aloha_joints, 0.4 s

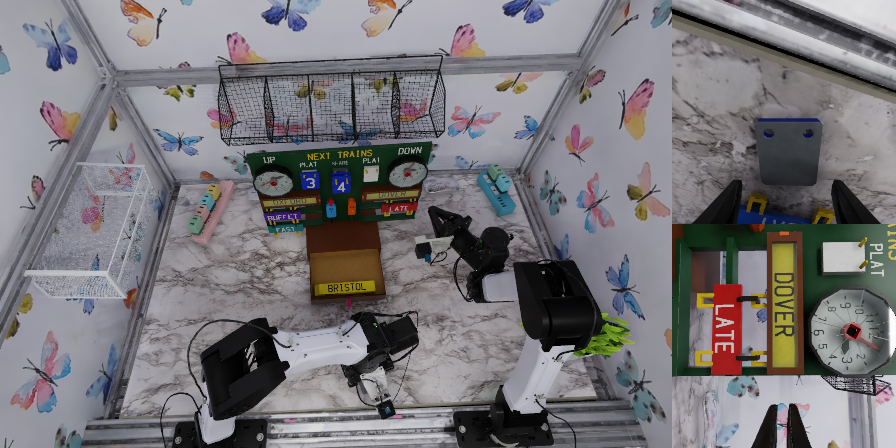R joints 1 111 42 68 -30 -90, 472 -212 169, 86 51 0, 1 -1 100, 9. L joints -69 111 73 -50 0 92, 127 -19 31, 1 -3 -100, -33 95 -3, 61. Camera -89 36 945, 57 0 -82, -3 -100 -2
[-1.204, 1.933, 1.270, -0.881, 0.007, 1.602, 0.65, 0.018, 1.929, 0.729, 1.193, -0.527, -1.566, 0.09]

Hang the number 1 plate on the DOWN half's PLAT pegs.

[-1.203, 1.981, 1.263, -0.855, 0.004, 1.598, 0.65, 0.018, 1.929, 0.729, 1.193, -0.527, -1.566, 0.09]
